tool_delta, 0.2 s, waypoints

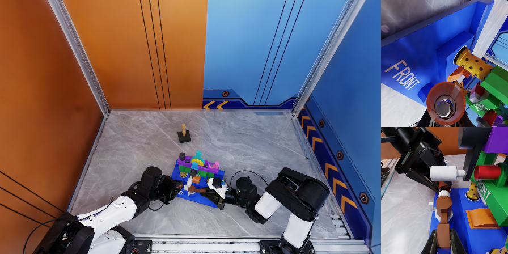R 50 806 339, -93 25 28, 28 -1 96, 14. L -56 803 366, 65 61 46, 19 -71 67, 26. Camera 872, -1 75 66, 100 1 0

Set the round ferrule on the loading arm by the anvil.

R500500500500500500486 L497498502501500499494
